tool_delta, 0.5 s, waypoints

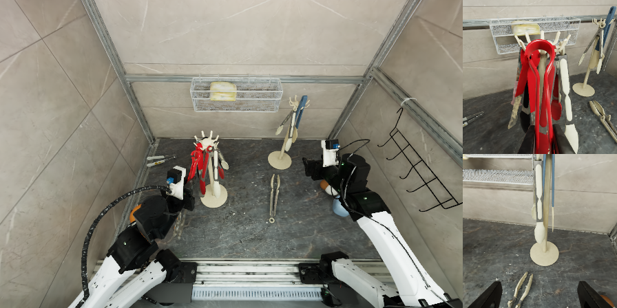R 321 556 445, -16 35 92, 98 0 17, 74. L -130 527 333, 33 13 93, 94 1 -34, 16. Camera 885, 1 77 64, 100 -1 0

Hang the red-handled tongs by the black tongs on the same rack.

R500500500500500500501 L520501497499509498484
